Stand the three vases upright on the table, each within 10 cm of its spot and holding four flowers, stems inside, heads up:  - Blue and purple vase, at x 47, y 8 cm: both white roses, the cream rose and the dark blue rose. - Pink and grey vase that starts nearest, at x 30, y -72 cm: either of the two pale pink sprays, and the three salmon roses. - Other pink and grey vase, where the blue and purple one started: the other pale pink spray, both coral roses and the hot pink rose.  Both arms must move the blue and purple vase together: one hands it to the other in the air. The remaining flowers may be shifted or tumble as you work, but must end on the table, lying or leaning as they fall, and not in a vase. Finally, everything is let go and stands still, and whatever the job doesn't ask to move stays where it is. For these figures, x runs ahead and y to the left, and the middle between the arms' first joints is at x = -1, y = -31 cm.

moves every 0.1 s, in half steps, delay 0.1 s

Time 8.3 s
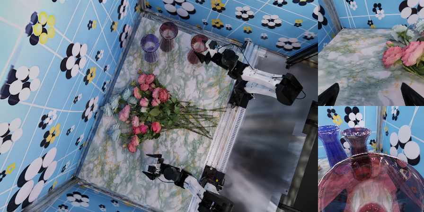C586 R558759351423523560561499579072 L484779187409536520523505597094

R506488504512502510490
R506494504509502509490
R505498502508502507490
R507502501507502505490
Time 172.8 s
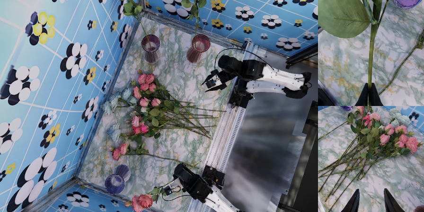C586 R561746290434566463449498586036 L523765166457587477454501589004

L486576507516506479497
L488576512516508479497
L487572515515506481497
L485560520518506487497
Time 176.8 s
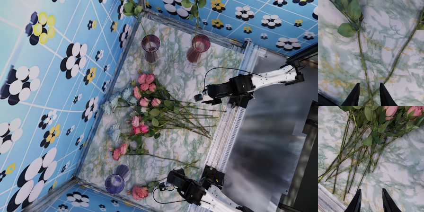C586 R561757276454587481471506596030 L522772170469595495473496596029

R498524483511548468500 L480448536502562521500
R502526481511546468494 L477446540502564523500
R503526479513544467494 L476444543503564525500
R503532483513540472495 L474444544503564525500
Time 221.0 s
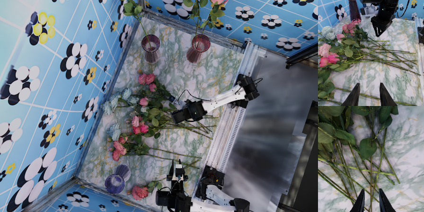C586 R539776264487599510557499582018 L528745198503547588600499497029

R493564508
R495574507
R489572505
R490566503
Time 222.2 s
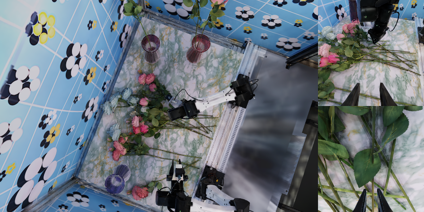C586 R535792267486598510559501581015 L528745198503547588600499497029

R508534503
R509532500
R509532500
R509530500
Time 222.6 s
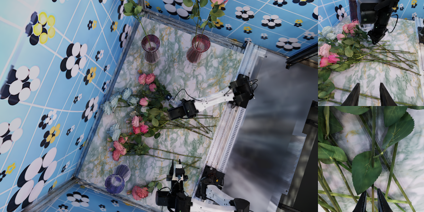C586 R535794267485598510559501581015 L528745198503547588600500497029

R510526502502496495500
R512524501502496495500
R512520501500496496500
R512520501
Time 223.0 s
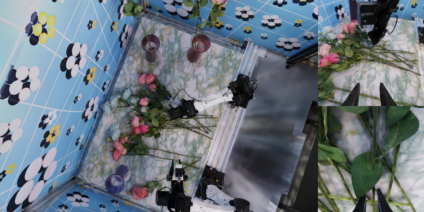C586 R534795267485598510559501581015 L528745198503547588600500497029

R512520501502496495500
R509516500
R504510500
R504504498
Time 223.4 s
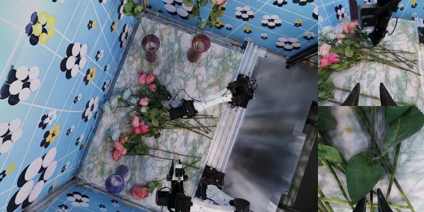C586 R535798267487599510558499581015 L528745198503547588600500497029

hold
hold
hold
R501500497498500501485
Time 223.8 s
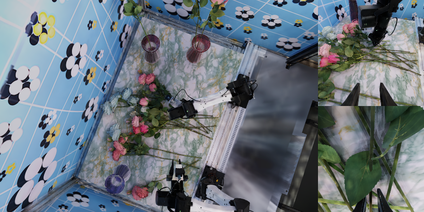C586 R536798267487599510558499581015 L528745198503547588600500497029

R502500499498500501485
hold
hold
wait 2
R502488499
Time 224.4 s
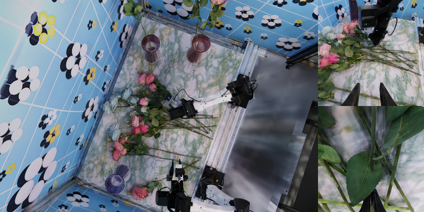C586 R536798267487599510558499582003 L528745198503547588600500497029

R502476499501500502497
R502456499504500505497
R498436501506502508497
R495410504509502514497
R490386507513502523497
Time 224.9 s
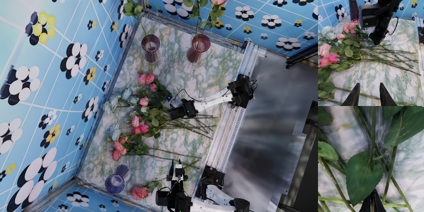C586 R537797268488599511557498582003 L528745198503547588600500497029

R484366512518502532497
R486358518521504534497
R487356524524506535497
R490358529525506537497
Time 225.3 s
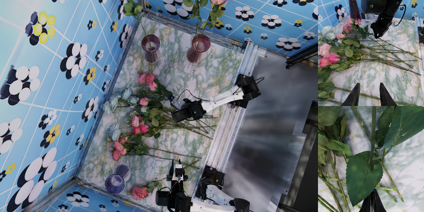C586 R536784268479596516556499583003 L528745198503547588600500497029

R492356535527506538497
R492352539528506540497
R491344540529506541497
R492342544530506543497
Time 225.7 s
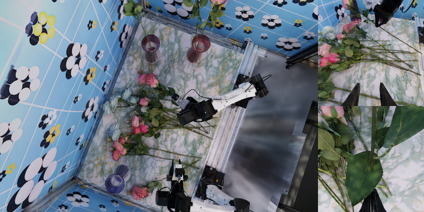C586 R536765271464589527556498583003 L528745198503547588600500497029

R496356542528506540497
R497372539526506534497
R497406530519504524497
R497432521513504518497
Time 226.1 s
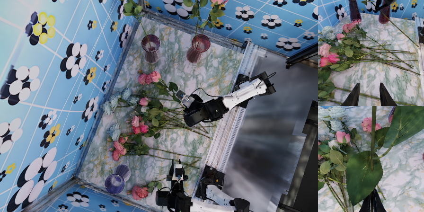C586 R535749275452580536557498582003 L528745198503547588600500497029

R499452516509504514497
R499456512506502513497
R498456510504502513497
R497456508504502513497
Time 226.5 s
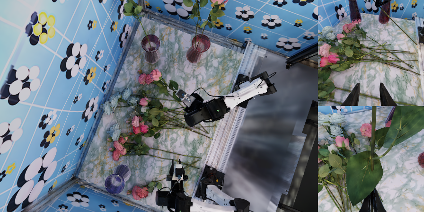C586 R535747277451578539558495582003 L528745198503547588600500497029

R498460505502502513497
R498470505500502509497
R500486504
hold
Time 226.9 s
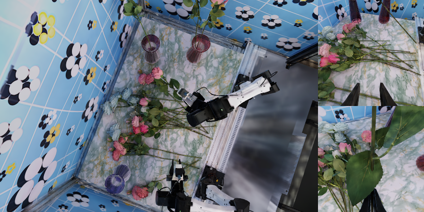C586 R534742278447574540558498581003 L528745198503547588600500497029

R500506500
R499506498
R499506498
R499506498
R499506498
R499506498
R499506498
R497506499
R499506498
R502482513507502505497
R506458526512506512497
R511420550522510523497
R518384569530514530497
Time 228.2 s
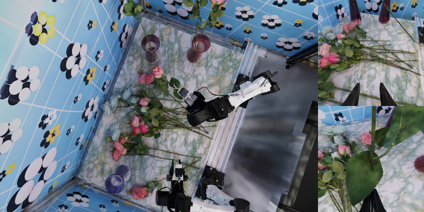C586 R534740279446572543560496580003 L528745198503547588600500497029

R523356584534516539497
R526344590538516542497
R528346595542518540497
R525350592543520537497
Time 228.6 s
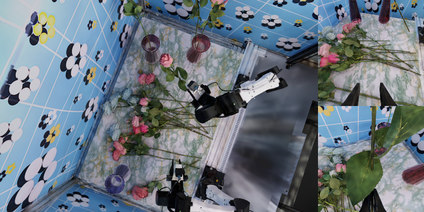C586 R537722289438555556565496576003 L528745198503547588600500497029

R521350590543520539497
R520350588543520539497
R522348587542520540497
R524350586542520540497
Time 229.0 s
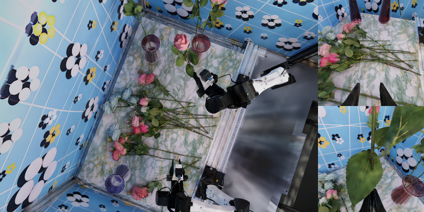C586 R540701303436531570572494569003 L528745198503547588600500497029

R521352581541520538497
R520352577541518538497
R520364582535514536497
R524378586529510533497
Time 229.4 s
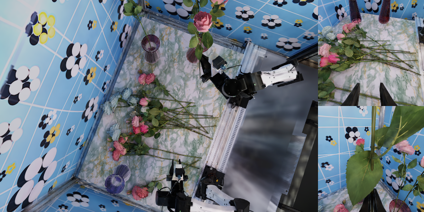C586 R543682317441506580580494560003 L528745198503547588600500497029

R527410587521504525497
R523436580515496517497
R517462567510488511497
R508480563507484505497
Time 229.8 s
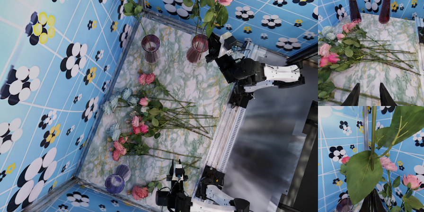C586 R550670334450493586586498550003 L528745198503547588600500497029

R505492560506482504497
R501498553504482503497
R499508543502482504497
R492512530501480502497
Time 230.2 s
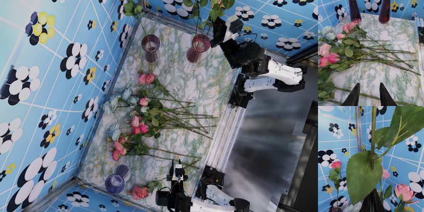C586 R554669346451491587587497549003 L528745198503547588600500497029

R492516524501482502497
R491512518502484504497
R493506508503484505497
R495500504502486508497
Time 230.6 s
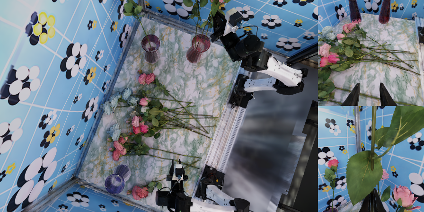C586 R554672353449492586586496551003 L528745198503547588600500497029

R497494504503488510497
R500492504503490510497
R501494506503490510497
R501494506503490510497
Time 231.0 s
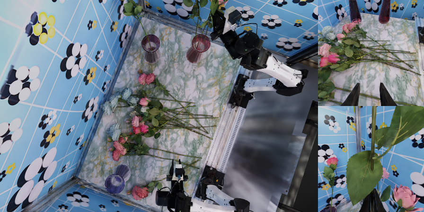C586 R554674355447494585585495553003 L528745198503547588600500497029

R501490502503490510497
R498486496503490512497
R498484492505490511497
R498484492505492511497
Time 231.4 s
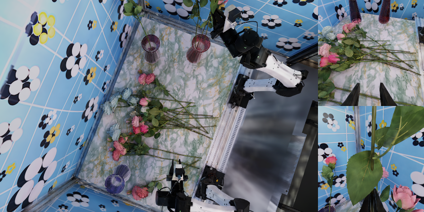C586 R555676357446494584584495553003 L528745198503547588600500497029

R501482493505492511497
R501480493505494511497
R501482493504494509497
R500488496503496505497
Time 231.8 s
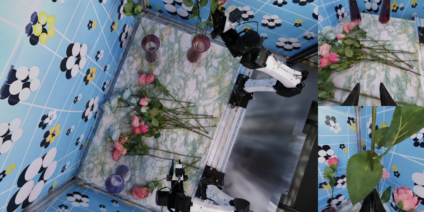C586 R555675357445492583583497555003 L528745198503547588600500497029

R498496496
hold
R498504501
R498504501
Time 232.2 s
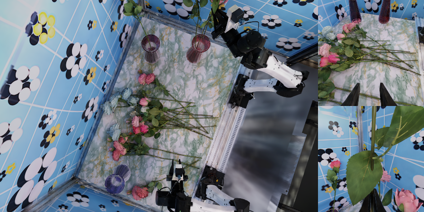C586 R554673356444490582583498556003 L528745198503547588600500497029

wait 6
R501516502
R503528501
R501552502
R503560501
R504564503500500504497
R502562504501500506497
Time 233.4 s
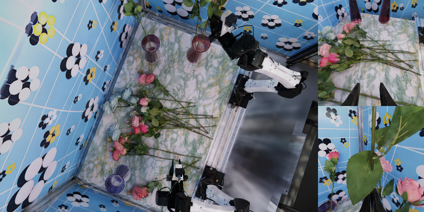C586 R554685356443495582582495556003 L528745198503547588600500497029

R504532503502500508497
R504532503502500508497
R503536501503500510497
R503532501502500508497
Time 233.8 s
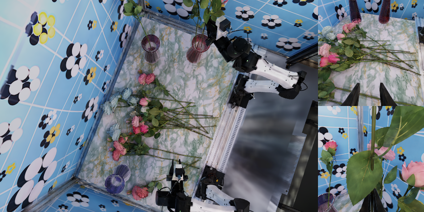C586 R553696357444497582582494556003 L528745198503547588600500497029

R501542502500500504497
R503544501
R504540500503500505497
R504550500499500503497
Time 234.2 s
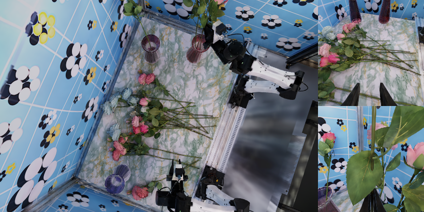C586 R553707357444500583582494556003 L528745198503547588600500497029

R506548499500500504497
R506540499
R506550499499500503497
R504544500
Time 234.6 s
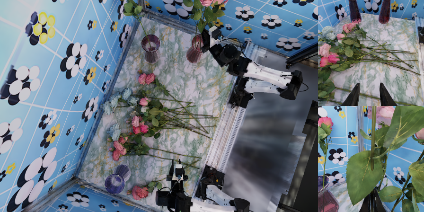C586 R553719357444504582582492557003 L528745198503547588600500497029

R504538500500500504497
R503536501
R501526502
R501526502503500505497
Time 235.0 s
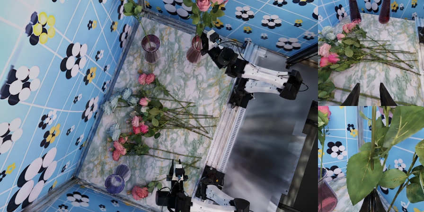C586 R554727357444506582582492557003 L528745198503547588600500497029

R499518503
R499514503
R497510504
R499514503
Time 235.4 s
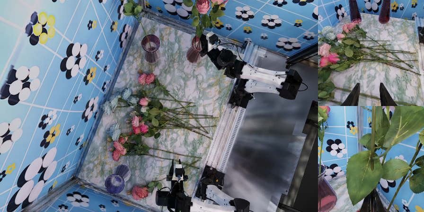C586 R554731357444505582582492557003 L528745198503547588600500497029

R499516503
R499514503
R499514503
R499512503
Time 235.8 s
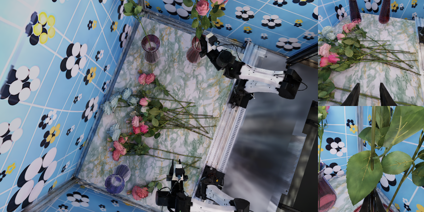C586 R554734357444505582582492557003 L528745198503547588600500497029

R499508503
hold
R499498503502500504533
R499498503501500502533
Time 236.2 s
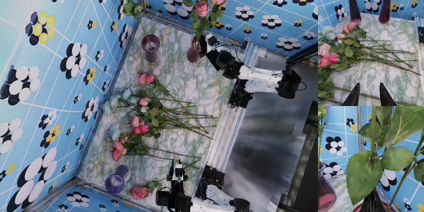C586 R554735357444505582582492557008 L528745198503547588600500497029

R499500503501500502524
hold
hold
hold
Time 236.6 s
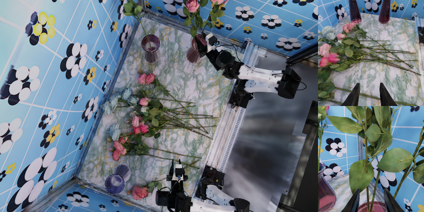C586 R554735357444504583582493556035 L528745198503547588600500497029

hold
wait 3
R510498484
R521494470
R538486446
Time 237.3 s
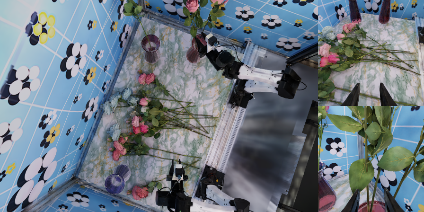C586 R554736356443504582582493557035 L528745198503547588600500497029

R549478432
R544484448
R543498450494502492500
R541512447490498485500
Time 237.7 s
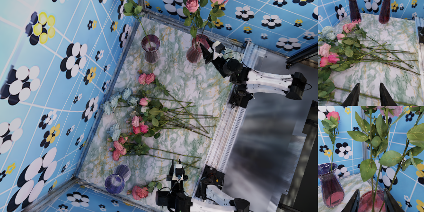C586 R559730346440500580580496560035 L528745198503547588600500497029

R535518430485486478500
R529520426481478476500
R520526430476472469500
R512524429475468468500
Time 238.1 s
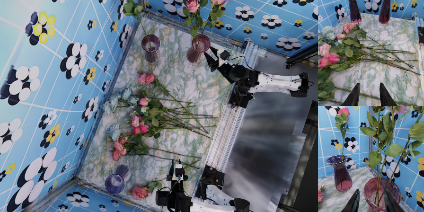C586 R563731335433508574574495567035 L528745198503547588600500497029

R511522426474464468500
R510528420474460468500
R500534413472466465500
R494536410472470465500
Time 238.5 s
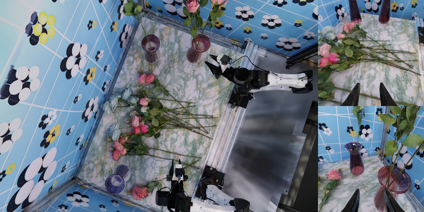C586 R563733324423525559559496580035 L528745198503547588600500497029

R494528432479482470500
R493534444482492468500
R488530444482500468500
R479522439483502470500
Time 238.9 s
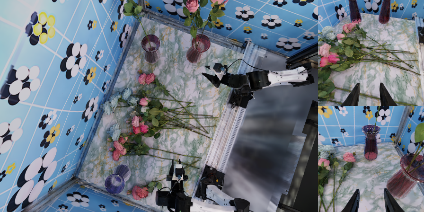C586 R559738311421543544547497588035 L528745198503547588600500497029

R477522440483504470496
R482524444485508469500
R485518447486508471500
R481516443486506471500
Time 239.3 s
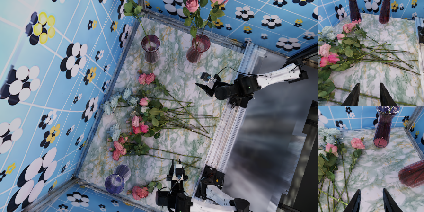C586 R553744300429559537544496590032 L528745198503547588600500497029

R480518441485506469500
R481520438485502469500
R481522434484502468500
R485524432483500466500
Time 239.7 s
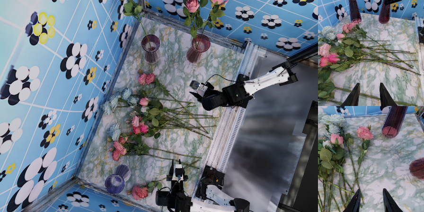C586 R546749288440573532545497589032 L528745198503547588600500497029

R485524432484500468500
R485526432485498465494
R486526431484498463494
R485524432484498463500
